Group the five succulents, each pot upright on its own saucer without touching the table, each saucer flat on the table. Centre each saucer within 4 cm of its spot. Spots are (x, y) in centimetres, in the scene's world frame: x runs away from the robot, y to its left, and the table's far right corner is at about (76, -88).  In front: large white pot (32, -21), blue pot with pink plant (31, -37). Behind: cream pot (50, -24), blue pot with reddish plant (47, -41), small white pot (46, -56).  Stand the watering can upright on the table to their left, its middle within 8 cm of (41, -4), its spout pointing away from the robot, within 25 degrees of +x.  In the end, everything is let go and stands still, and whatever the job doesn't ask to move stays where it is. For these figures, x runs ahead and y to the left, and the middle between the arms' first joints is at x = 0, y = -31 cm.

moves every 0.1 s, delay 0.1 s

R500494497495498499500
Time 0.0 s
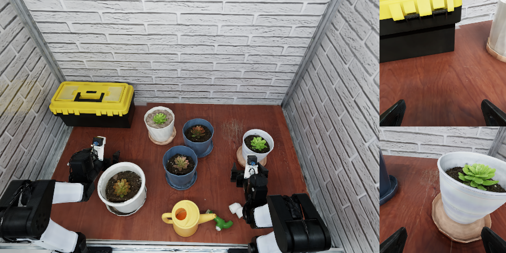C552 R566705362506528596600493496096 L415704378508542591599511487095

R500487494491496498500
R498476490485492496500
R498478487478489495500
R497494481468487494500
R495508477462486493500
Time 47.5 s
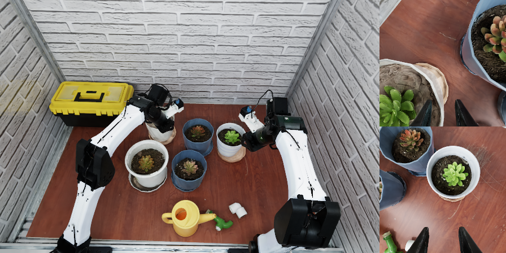C552 R560671367474586543588503548039 L483692402532589533562507422029

L498510501499498501472
L498507501499498501472
L499504501500498501490
L500503499
L499504499
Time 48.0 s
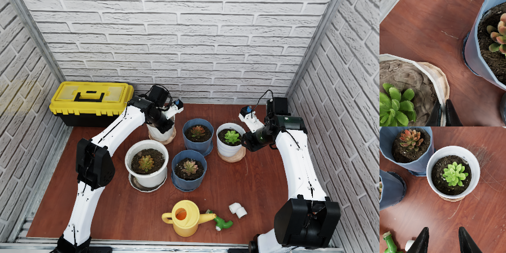C552 R560671367474586543588503548039 L482694403531589534564507423005

L500503499
L500503499
L500503499
L500503499
L500503499
L500503499
L500503499
L500503499
L500503499
L500503499
L500503498
L500503499
L500503499
L500503499
L501500495497501500496
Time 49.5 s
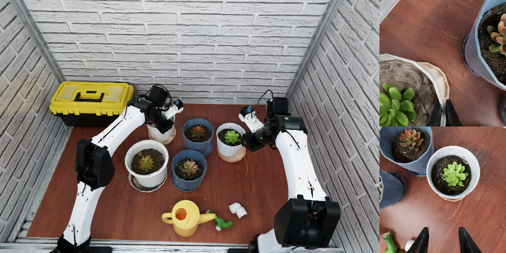C552 R560671367474586543588503548039 L482694403531589534564507423005

L502496492496501500496
L503495484495501500496
L504495476495501500496
L504495476495500500496
L505494472495501500496
L506494469494501499496
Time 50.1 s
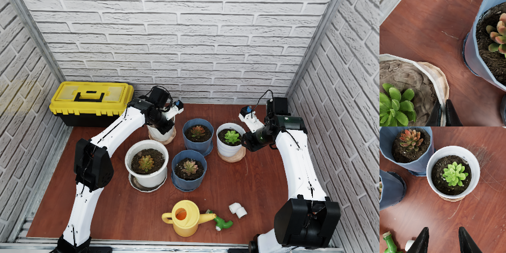C552 R560671367474586543588503548039 L483694402530588536564509424005

L506494466493501499496
L506494464492501499496
L506494466492501499496
L504494469492501499496
L504495471493501499496
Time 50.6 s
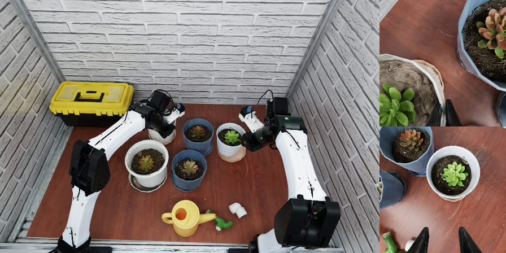C552 R560671367474586543588503548039 L484694398530588538564511424005

L503497471494501499496
L504499470495502499496
L504499472494502500496
L503498475493502500496
L503498477492501499496
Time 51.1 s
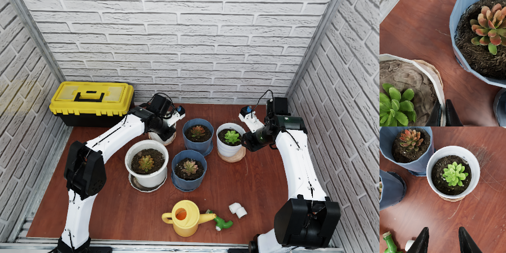C552 R560671367474586543588503548039 L484694396530587540564513425005

L502498477492501499496
L502498477492501499496
L502498477492502499496
L502498478492502499496
L501499481493502500496
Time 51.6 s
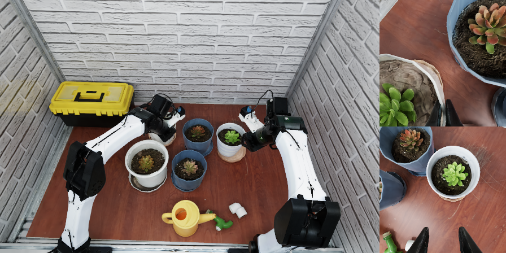C552 R560671367474586543588503548039 L485694394530587540565512425005

L500499484493502500496
L500499486494501500496
L499499490495501500496
L498499494
L498499498
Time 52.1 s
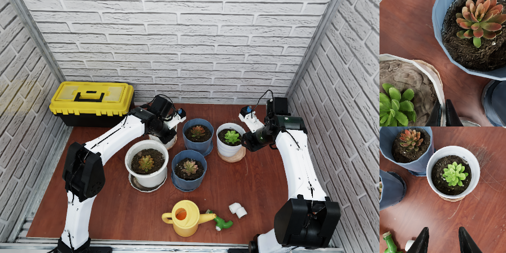C552 R560671367474586543588503548039 L485694390531589534564507423005

L498500501
L498500502
L498499502
L498500502
L498500503
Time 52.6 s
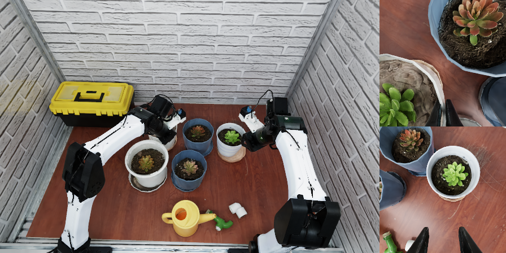C552 R560671367474586543588503548039 L485694389531589533563506423005

L498500504
L499500504
L499500504
L499500504
L499500505
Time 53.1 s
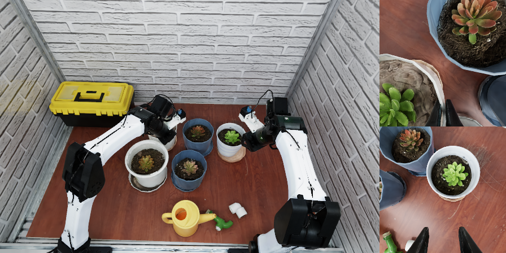C552 R560671367474586543588503548039 L485694389531589532563506423005

L499500505
L499500503
L500500502
L500500501502499500527
L500500502502499500527
L501499503503500500519
L502496509505499498500
L502495511506499498500
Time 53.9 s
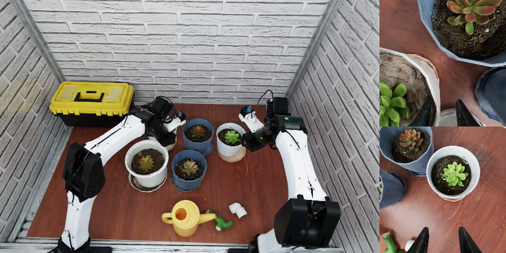C552 R560671367474586543588503548039 L484696386529592528563504422031

L503495511506499498500
L503493511506499497500
L503493509505499498500
L502493507504500498500
L501493505503500498500
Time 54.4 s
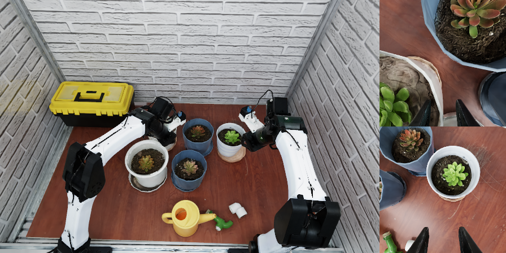C552 R560671367474586543588503548039 L485696388529590531563506423031

L501494503
L500495500
L500496499
L500497498
L500496499
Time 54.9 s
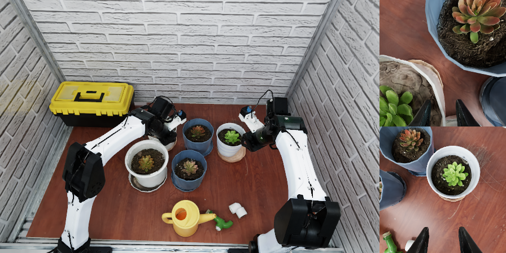C552 R560671367474586543588503548039 L485695389530589533563507423031

L500497499
hold
hold
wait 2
L496488494
L491476490
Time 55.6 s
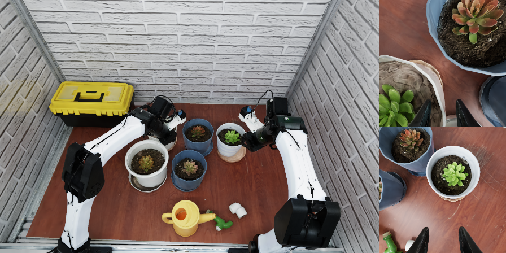C552 R560671367474586543588503548039 L485694389531589533563507423031

L487462476499503500500
L486454465499506500500
L489462457499509500500
L492477452497511501500
L495493452495512502500
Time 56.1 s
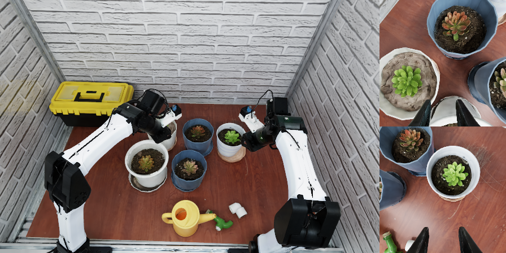C552 R560671367474586543588503548040 L481677380535587535560508420031

L500501452494514502506
L501502451495514502506
L501499452496514501500
L501500452497514501500
L501502452497514500500
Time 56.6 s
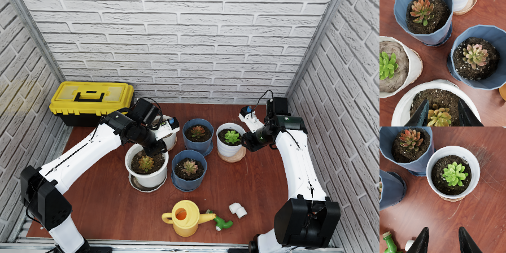C552 R560671367474586543588503548040 L479673360539588526546506411036

L500506452497514501500
L500509453497514501505
L501509453497514500506
L501510454497513500500
L502509454497513500500
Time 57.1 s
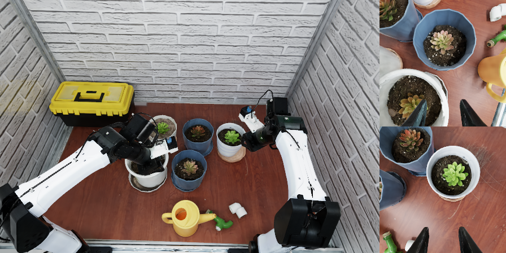C552 R560671367474586543588503548040 L478673343543588519532504405041

L502508455498513500500
L502509455498513500500
L501509456498513500505
L501509460498512500505
L502508466497510500500
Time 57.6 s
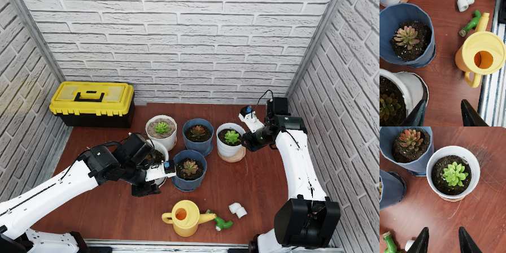C552 R560671367474586543588503548040 L478675323547588510515503401046

L502508471497508500500
L502507480497506501500
L501508483498505501500
L501507486498504501500
L500508485498504501500
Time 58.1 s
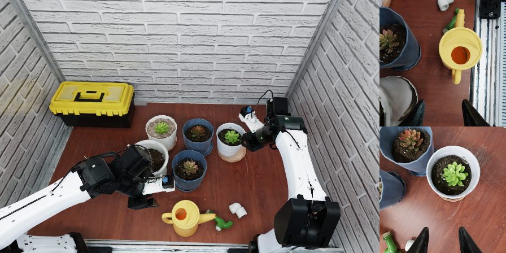C552 R560671367474586543588503548040 L478676314548587506506503400046

L501506487498503501500
L502506489498503501500
L502506489497503501500
L502507489497503502500
L502507490497502502500
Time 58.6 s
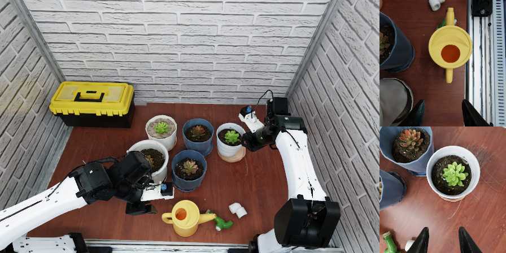C552 R560671367474586543588503548040 L478676311549587504503503400046

L501507492497502502500
L500507495497500502500
L500506497
L500506497
L501506497
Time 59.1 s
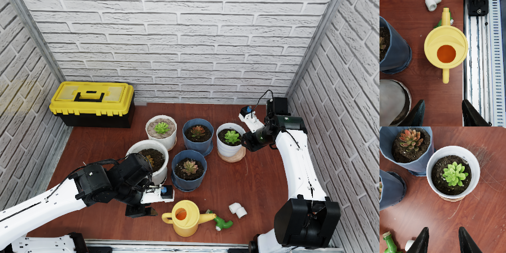C552 R560671367474586543588503548040 L478676309549587503501503400046

L501506497
L501506498
L500506498
L500505499
L500504499
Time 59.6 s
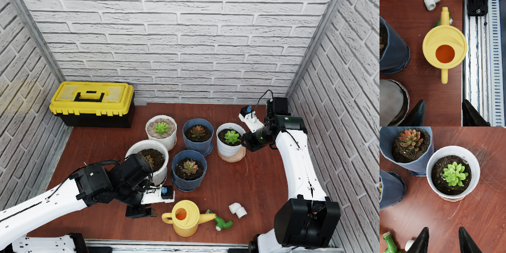C552 R560671367474586543588503548040 L478677308549587502501501400046

hold
hold
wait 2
L502510500
L505519500501501500500
L509529500
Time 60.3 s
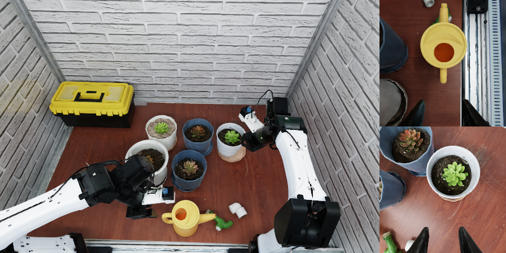C552 R560671367474586543588503548040 L477681307546589500501499400046

L514530503502501498500
L514519506503500496500
L515515508504499495500
L515512508504499495500
L514514507504500496500
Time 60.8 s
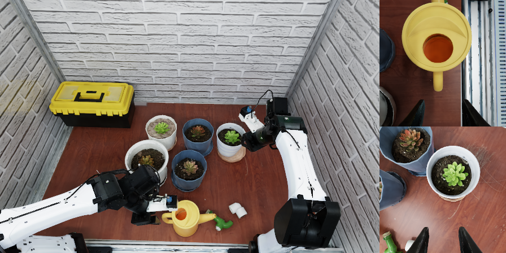C552 R560671367474586543588503548040 L480692306545589498499498400046

L511512507503500497500
L510509507504499497500
L509506507504499496500
L509506507504499497500
L508506507503499498500
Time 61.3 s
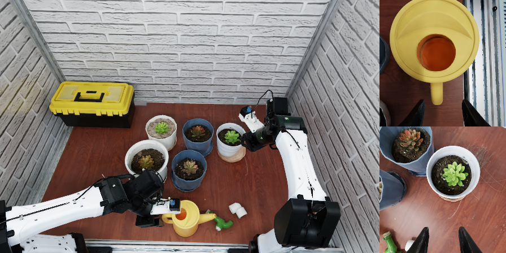C552 R560671367474586543588503548040 L482697306546589498499498400046

L508506507503499498500
L507507506503499498500
L506505506503499498500
L505502506503499498492
L505499507504499498492
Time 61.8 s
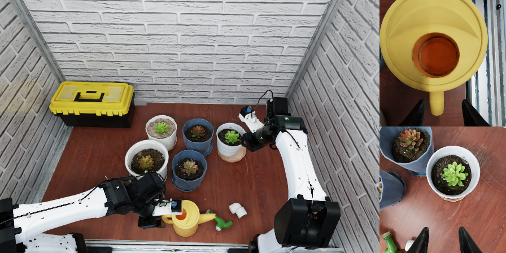C552 R560671367474586543588503548040 L483700306546589497498498400043

L504499506503499498495
L503499506503499499500
L502499506503499499500
L502499505
L501500504502499499462
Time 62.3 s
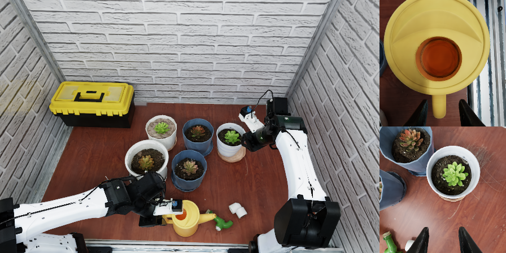C552 R560671367474586543588503548040 L484700307548588499499500400039

L500500503501500500462
L500500501501500500485
L500500501500500500486
L499500501500500500486
L499500501500500500486
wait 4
L495485500500496500490
L489470500500491500490
L482447500500485500490
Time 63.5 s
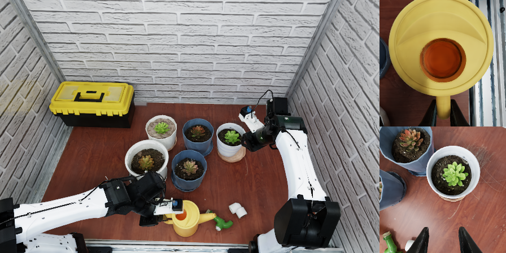C552 R560671367474586543588503548040 L483699307546589501501500400015

L479427502501480499490
L485441502501484498490
L487467499499489500490
L489494495497494503490
L493500496497497503490
